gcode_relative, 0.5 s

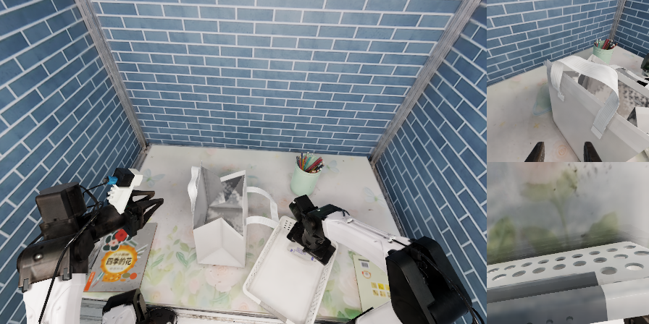R 248 -200 49, 12 -11 -99, -58 -81 2, 92. L 219 250 333, 76 -54 -35, -58 -82 1, 33. Camera -82 6 816, 68 4 -73, 8 -100 1

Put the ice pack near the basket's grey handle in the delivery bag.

T1 G91 G1 X-0.3 Y-0.3 Z-16.9 A0.0 B0.0 C0.0 S92.2
T2 G91 G1 X0.0 Y0.0 Z0.0 A0.0 B0.0 C0.0 S33.5
